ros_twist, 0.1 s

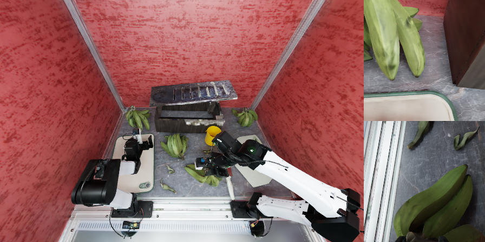R 133 -60 207, -7 51 -86, 99 12 -1, 23. L 384 307 92, 93 -1 -36, 2 -100 7, 90. Camera -51 59 797, 63 -1 -77, 0 -100 1

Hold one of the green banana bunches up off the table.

right_twist: {linear: {x: 0.000, y: 0.000, z: 0.000}, angular: {x: 0.00, y: 0.00, z: 0.00}}
right_gripper: {position: 0.012}
left_twist: {linear: {x: 0.000, y: 0.000, z: 0.000}, angular: {x: 0.00, y: 0.00, z: 0.00}}
left_gripper: {position: 0.090}
